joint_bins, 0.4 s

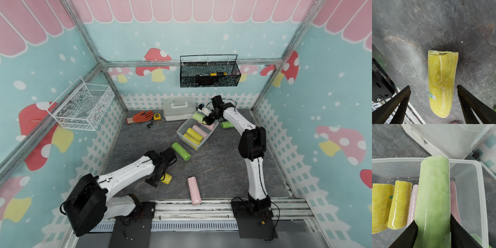R joints 16 135 123 -52 -20 -31, 526 -99 105, 31 43 -85, 78 -63 -3, 37. L joints -42 78 46 -62 -10 -105, 158 203 55, 4 18 -98, 90 -43 -4, 86. Camera -54 42 797, 62 -1 -78, -1 -100 0

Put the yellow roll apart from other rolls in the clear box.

128 132 105 152 130 127 65 131 135 112 153 128 131 123
